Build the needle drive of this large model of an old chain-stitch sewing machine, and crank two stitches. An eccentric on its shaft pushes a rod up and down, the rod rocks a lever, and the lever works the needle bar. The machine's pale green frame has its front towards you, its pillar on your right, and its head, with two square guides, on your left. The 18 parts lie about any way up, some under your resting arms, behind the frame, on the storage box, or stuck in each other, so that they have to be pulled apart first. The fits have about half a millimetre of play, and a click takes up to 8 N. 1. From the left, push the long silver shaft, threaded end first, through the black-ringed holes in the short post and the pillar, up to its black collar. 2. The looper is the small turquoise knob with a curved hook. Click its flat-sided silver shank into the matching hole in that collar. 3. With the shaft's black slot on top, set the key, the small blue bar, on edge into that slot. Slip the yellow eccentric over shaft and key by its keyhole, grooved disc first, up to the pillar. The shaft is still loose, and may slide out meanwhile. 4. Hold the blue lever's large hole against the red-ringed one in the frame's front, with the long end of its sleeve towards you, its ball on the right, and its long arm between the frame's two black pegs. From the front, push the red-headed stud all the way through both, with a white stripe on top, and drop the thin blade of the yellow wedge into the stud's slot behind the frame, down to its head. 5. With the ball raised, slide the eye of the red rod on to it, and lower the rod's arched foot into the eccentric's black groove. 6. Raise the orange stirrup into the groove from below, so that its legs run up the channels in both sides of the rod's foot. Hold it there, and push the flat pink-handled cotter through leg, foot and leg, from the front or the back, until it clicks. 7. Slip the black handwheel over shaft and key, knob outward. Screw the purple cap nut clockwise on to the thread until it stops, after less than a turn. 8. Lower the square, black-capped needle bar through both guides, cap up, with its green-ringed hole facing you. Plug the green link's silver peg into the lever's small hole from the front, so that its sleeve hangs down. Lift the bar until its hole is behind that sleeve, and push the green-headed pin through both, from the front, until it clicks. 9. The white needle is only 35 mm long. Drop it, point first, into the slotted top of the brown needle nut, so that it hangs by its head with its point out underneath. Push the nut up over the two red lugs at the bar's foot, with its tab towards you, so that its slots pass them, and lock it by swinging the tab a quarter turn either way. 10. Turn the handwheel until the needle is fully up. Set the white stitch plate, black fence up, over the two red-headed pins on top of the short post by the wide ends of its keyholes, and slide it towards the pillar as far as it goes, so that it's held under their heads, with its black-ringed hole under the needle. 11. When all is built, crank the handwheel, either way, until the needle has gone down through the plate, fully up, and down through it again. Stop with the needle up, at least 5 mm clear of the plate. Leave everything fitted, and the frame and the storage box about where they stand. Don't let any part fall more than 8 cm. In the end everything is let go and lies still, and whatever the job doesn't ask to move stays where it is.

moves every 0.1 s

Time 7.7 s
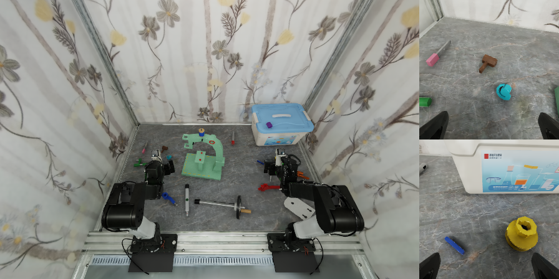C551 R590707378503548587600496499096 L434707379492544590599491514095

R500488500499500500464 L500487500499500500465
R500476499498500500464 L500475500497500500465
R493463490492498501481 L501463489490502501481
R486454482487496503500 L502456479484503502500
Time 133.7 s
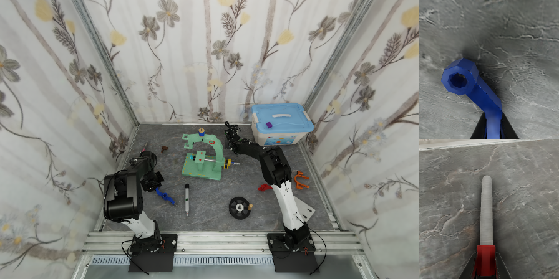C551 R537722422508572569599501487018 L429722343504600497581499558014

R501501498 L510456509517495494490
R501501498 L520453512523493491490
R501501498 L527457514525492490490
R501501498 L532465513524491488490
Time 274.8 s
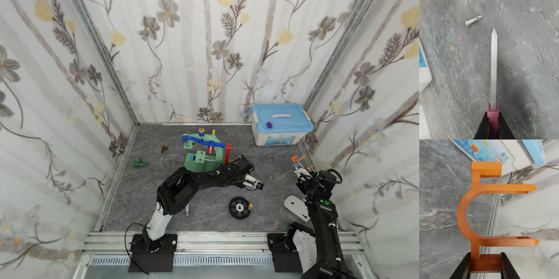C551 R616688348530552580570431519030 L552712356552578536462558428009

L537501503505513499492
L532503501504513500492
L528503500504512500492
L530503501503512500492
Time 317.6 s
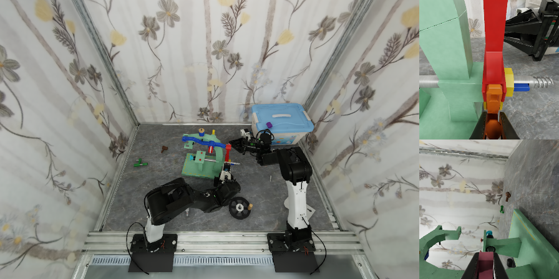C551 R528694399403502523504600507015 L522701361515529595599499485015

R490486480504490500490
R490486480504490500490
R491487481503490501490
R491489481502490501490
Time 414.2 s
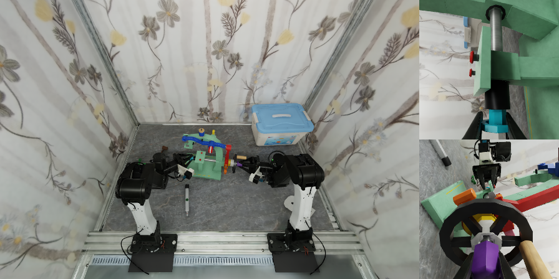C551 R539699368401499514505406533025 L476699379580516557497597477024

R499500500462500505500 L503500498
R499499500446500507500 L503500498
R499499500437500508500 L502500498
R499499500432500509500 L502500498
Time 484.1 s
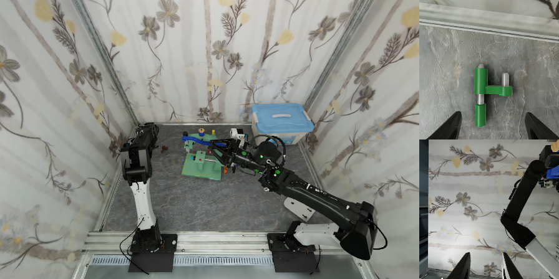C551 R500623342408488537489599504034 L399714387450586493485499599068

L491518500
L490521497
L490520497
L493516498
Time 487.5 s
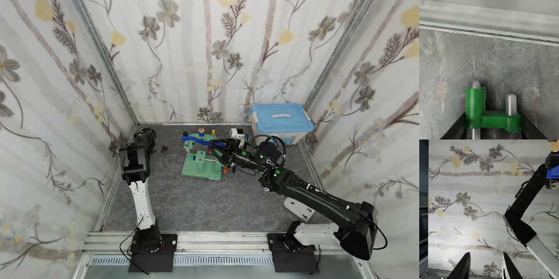C551 R500623342408488537489599504032 L394724386449586493485500599051

R495519486494506496493 L500476501
R493531478492509493500 L507468498504504498490
R495538477490512491500 L515463496508508495490
R498537483491514491500 L520462493510510493490
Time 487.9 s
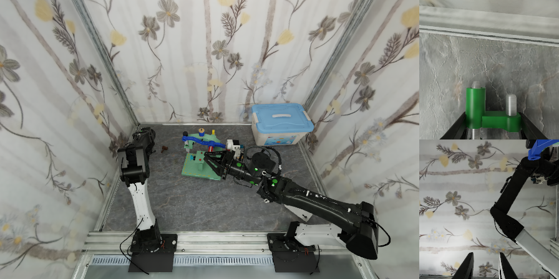C551 R495631333409497541495600497027 L395719382450587493488501599051

R501539488492516490500 L527465495513512491490
R503542490492518489500 L533472499515513490490
R505543491492518489500 L537480497514514489490
R506544493494518488500 L538481498514514489490
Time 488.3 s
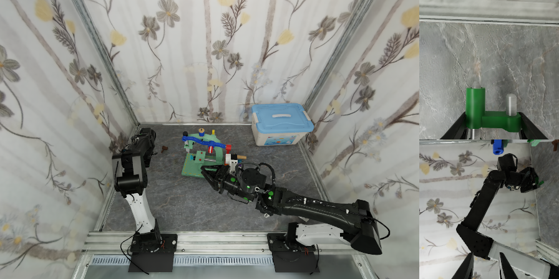C551 R493643326414509551505599491027 L404712377457590505498494600051

R508546496495518487500 L539480499516515489490
R507546498496517487500 L537480500516514489490
R504551499497517486500 L539479500516514489490
R501555500498517485500 L539478501516514488490
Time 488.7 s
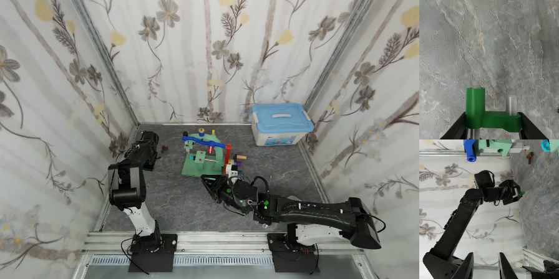C551 R493654323423519560515598487027 L415709372467593518510484598051

R500554500499516485500 L539480499515514489490
R499552501501516485500 L540479498516515488490
R499550503503516486500 L542478497516515488490
R499545503503515487500 L539478498515514488490
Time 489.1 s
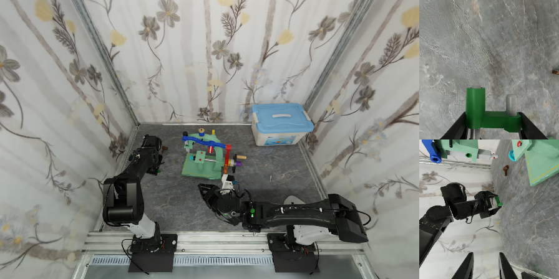C551 R490670321434530569529595485027 L425705366479593530520474595051

R498533510503513491500 L541477498516515488490
R497519516503510495500 L543476496516515487490
R496507517503508499500 L540478496515514488490
R496498513502506501500 L541476496515515488490
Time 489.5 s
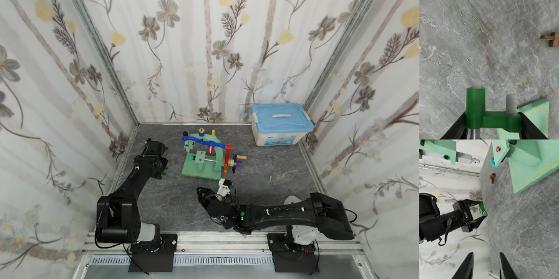C551 R488679323441534573535592485027 L436700362492591541528462588051

R498493510502504501500 L543475496516515487490
R499493507502504501500 L540477496514514488490
R500495506502503501500 L542475495515515487490
R501496505502503500500 L543474494515515487490
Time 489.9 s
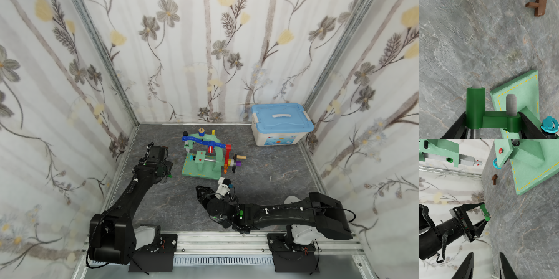C551 R487678324442533574534593485027 L447696357506587549535452580051

R501497505501503500500 L540476494514514488490
R501498505 L542474494515514487490
R501500503 L543473493516514486490
R501502502 L541475494514513486490
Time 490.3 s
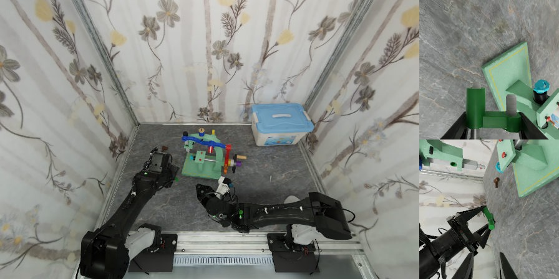C551 R487677325443532576532593485027 L457692352519581555541442570051

R501502500 L542472493515513485490
L544470493515514485490
L541472492515513486490
L539471493514512486490
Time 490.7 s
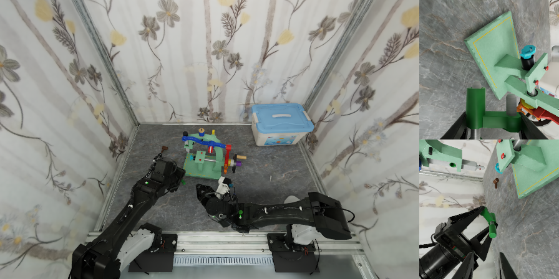C551 R488677325443532576533593485027 L468688347533574559543433560051

L535472495513510486490
L533473496512510487490
L529474498512509488490
L525475499511508489490
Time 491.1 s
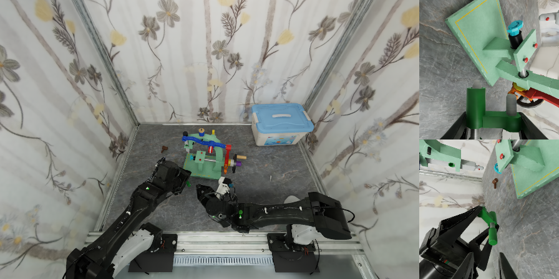C551 R488677325444533576534593485027 L475685344543568560544427552051

L523476500510507490490
L521477500510506490490
L519478501509506490490
L518478501509505491490
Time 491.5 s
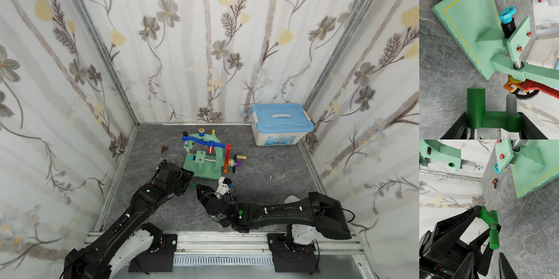C551 R488677325444533576534593485027 L478684342547565560543424548051

L518477501509505491490
L519477500509506491490
L515479501509504491490
L512480503508503492490
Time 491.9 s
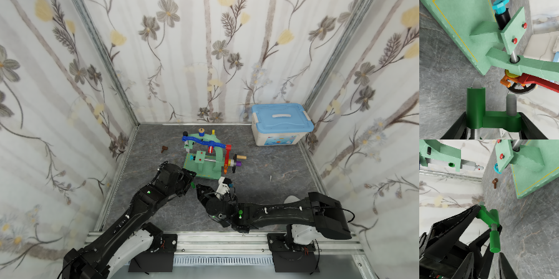C551 R488677325444533576534593485027 L481683341550562560543422546051

L510481503507503492490
L509480505507503493490
L509481504507503493490
L510481504507503493490
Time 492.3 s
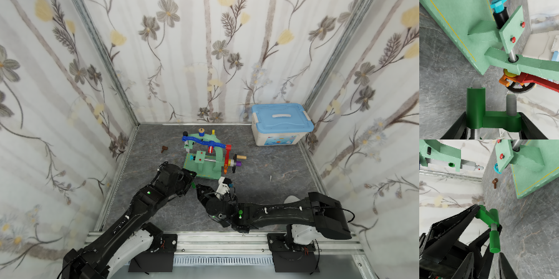C551 R488677325444533576534593485027 L482682341551561561542421544051

L509483504506503494490
L506487503505502495490
L504492502503501497490
L502495501
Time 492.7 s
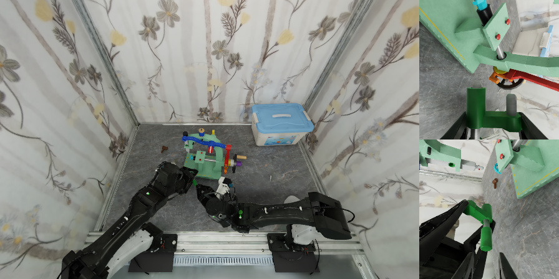C551 R488677325444533576534593485027 L483678342555555562539417539051

hold
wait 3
R496501504501500501500
R493502508501501501500
R493502508
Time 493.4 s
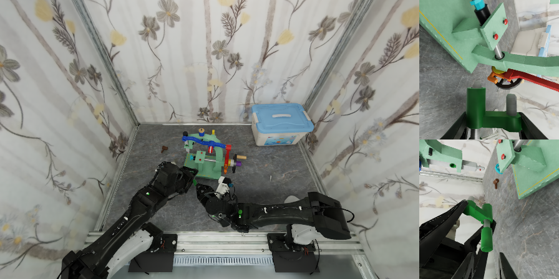C551 R487677326444532576532593485027 L484678342555555563538416539051

R491504510
R492506509
R491506509
R494506507
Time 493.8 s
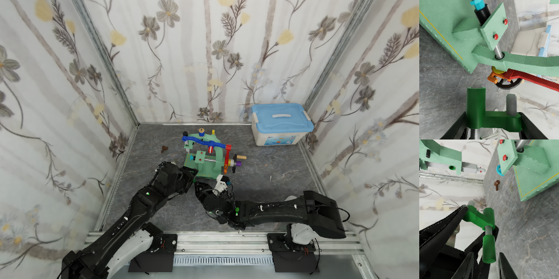C551 R485677329445532577532594484027 L484678342555555563538416539051

R494506506
R493506507
R492506508
R492507508
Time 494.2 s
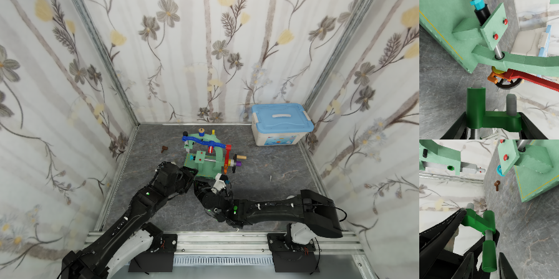C551 R484678331445532577532594484027 L484678342555555563538416539051

R494506505
R496505503
R497504502
R497504502
R497504502
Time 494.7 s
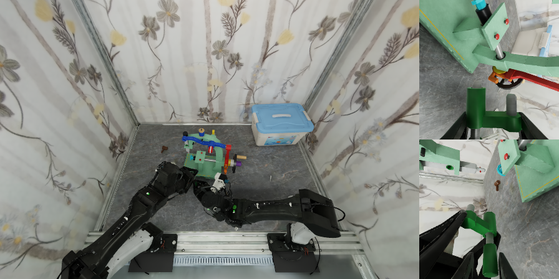C551 R484678331444532577532594484027 L484678342555555562539417539051

R497504502
R498504502
R499502501
hold
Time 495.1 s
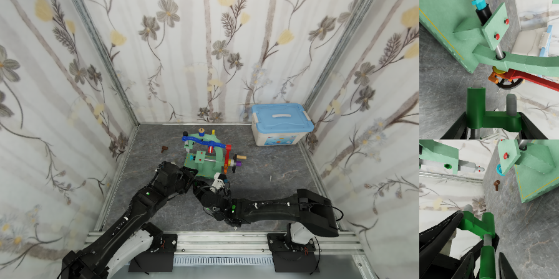C551 R483679332444532577533593485027 L484678342555555562539417539051

hold
hold
R500501500500501501473
R500501500500501500473
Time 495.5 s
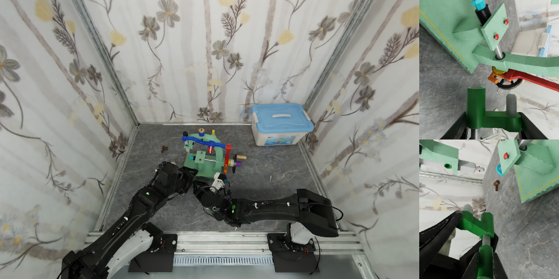C551 R483680332444532577533593485014 L483678342555555563539417539051

R500500499500500501487
R500499499500500501487
R500499499500500501487
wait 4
R500499499 L500500501
R500499498 L499500501500499501490
R500498498 L498500502
R500498497 L498500503501498501490
R500498497500499501490 L497499503
R499498496 L497499503
R499498495 L496499504501498501490
R499497495 L497499503
R499497495 L497499503
R499497495 L497500503
R502497492 L498500502
R504496488 L500500500500500501490
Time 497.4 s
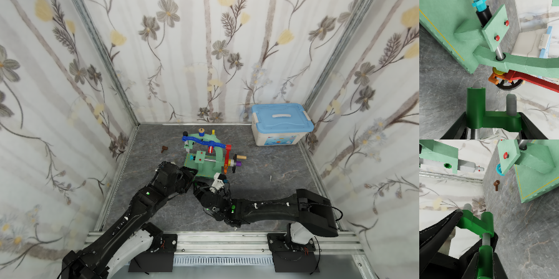C551 R483680332444532577533593486014 L483678342555555563539417540051

R506495486500500501490 L501500499
R508494484 L502499498500501500490
R509492482 L502498499
R509490480500500501490 L500498501
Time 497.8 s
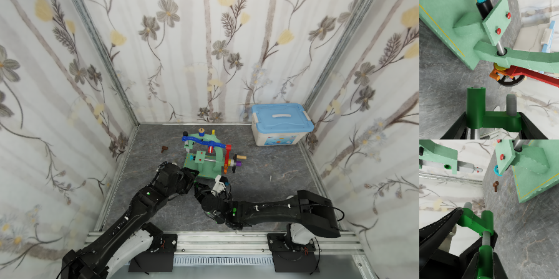C551 R485680329446531578532593485014 L485679341557556560540417539051

R508489479 L498498502
R507489479 L495498504501497500490
R506489478500497500490 L493499506501496501490
R505489477500496500490 L492500508501494501490
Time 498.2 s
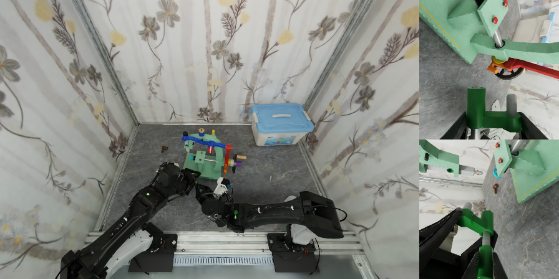C551 R486679328448531580531594484014 L487678339561554557539416537051

R505490476500496500490 L490500510501493502490
R505490475500495500490 L488501511502492503490
R503490476500495500490 L487501512502491503490
R502490478500494500490 L485501514502490504490
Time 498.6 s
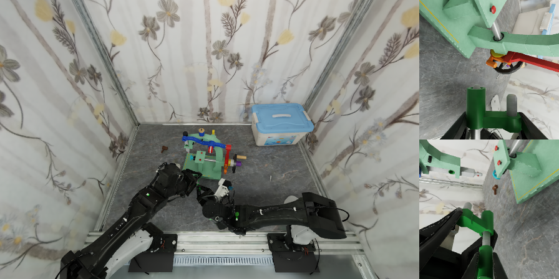C551 R488679326449531581531594484014 L488677337565554554539416537051

R501491479499494500490 L484502515503489504490
R500491480499494500490 L483502516503488505490
R500491480499494500490 L483502516503488505490
R499491480500494500490 L483502517503488505490
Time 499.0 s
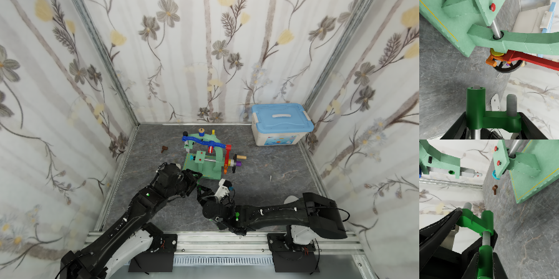C551 R488678326449531581531594484014 L489677337565554554539416537051

R499491481500494500490 L482502517503488505490
R499491481500494500490 L482502517503488505490
R499491481500494500490 L482502517503488505490
R499491481500494500490 L482502517503488505490
R499491481500494500490 L482502517503488505490
R499491482499494500490 L482502517503488505490
R499491482499494500490 L482502517503488505490
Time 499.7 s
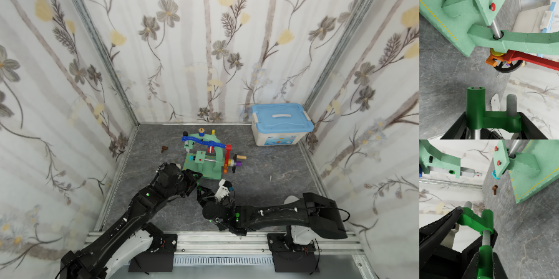C551 R488678325449531581532594484014 L488677337565554554539416537051

R499491482499494500490 L482502517503488505490
R499493485499494500490 L484502515503489505490
R501497496 L495499505502496502490
R503503505 L502498499
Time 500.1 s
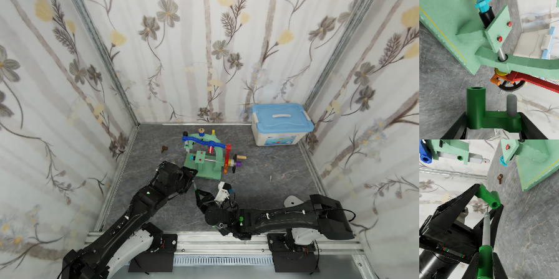C551 R487674319442529576529595486014 L483679343554557563540418540051

R503508505500501497490 L504496497
R503508505500501497490 L504496496500502498490
R503507505501502497490 L504496497500502498490
R502507504501501497490 L504497497500502498490
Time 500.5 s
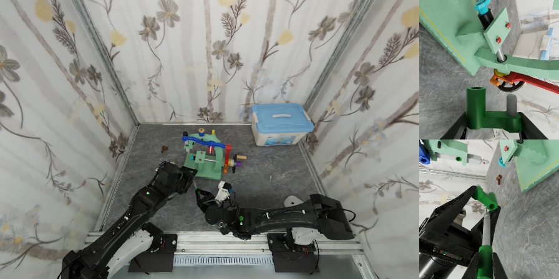C551 R487675320443530576530594485014 L483679343553556563539417540051

R502506502 L504498497
R501505501 L503499498
R500504501 L502499499
R499502501
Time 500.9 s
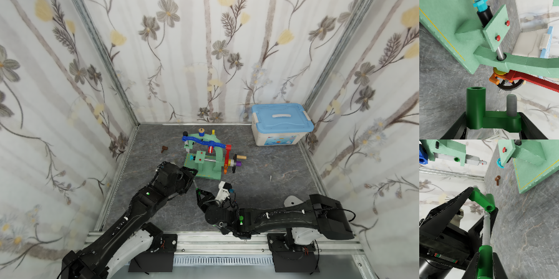C551 R487676320443531577532594486014 L483678342554556563539417540051

hold
hold
hold
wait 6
L496501509501502498490
